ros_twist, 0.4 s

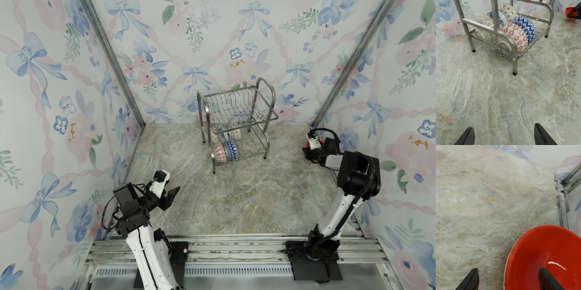R 508 -441 59, 81 -2 -59, 17 -95 26, 55. L 203 265 207, 76 -51 -40, -56 -83 0, 55. Camera -125 87 877, 63 -1 -78, -1 -100 1

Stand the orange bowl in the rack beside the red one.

right_twist: {linear: {x: 0.018, y: -0.010, z: -0.030}, angular: {x: 0.00, y: 0.01, z: 0.00}}
right_gripper: {position: 0.056}
left_twist: {linear: {x: 0.000, y: 0.000, z: 0.000}, angular: {x: 0.00, y: 0.00, z: 0.00}}
left_gripper: {position: 0.056}
